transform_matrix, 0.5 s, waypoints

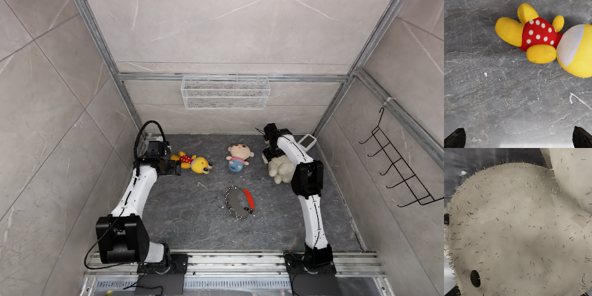R 522 -248 71, 22 -28 -93, 29 -90 34, 72. L 365 314 178, 49 0 -87, 0 -100 0, 92. Camera -96 75 905, 63 -1 -78, 0 -100 1
right matrix: 0.932 0.286 0.223 0.522 0.342 -0.897 -0.279 -0.248 0.120 0.337 -0.934 0.071; gripper: 0.072
left matrix: 0.873 0.003 0.488 0.365 0.005 -1.000 -0.003 0.314 0.488 0.005 -0.873 0.178; gripper: 0.092

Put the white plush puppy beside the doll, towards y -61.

right matrix: 0.933 0.270 0.240 0.525 0.333 -0.900 -0.282 -0.249 0.140 0.342 -0.929 0.070; gripper: 0.093
left matrix: 0.873 0.003 0.488 0.365 0.004 -1.000 -0.003 0.314 0.488 0.005 -0.873 0.178; gripper: 0.093
